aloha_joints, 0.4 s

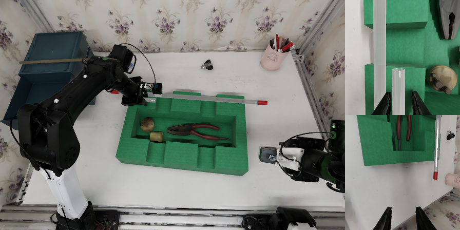R joints -4 46 57 -71 -12 -86, 183 -277 204, 51 20 -84, 86 -12 49, 32. L joints -15 118 98 -57 21 79, 417 137 97, 13 -39 -91, -98 7 -17, 26. Camera 5 -5 748, 47 5 -88, 2 -100 -4
[-0.256, 2.058, 1.710, -0.993, 0.358, 1.387, 0.29, -0.076, 0.809, 0.999, -1.245, -0.217, -1.505, 0.36]

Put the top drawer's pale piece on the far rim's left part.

[-0.253, 2.067, 1.793, -1.076, 0.357, 1.399, 0.28, -0.076, 0.809, 0.999, -1.245, -0.217, -1.505, 0.36]
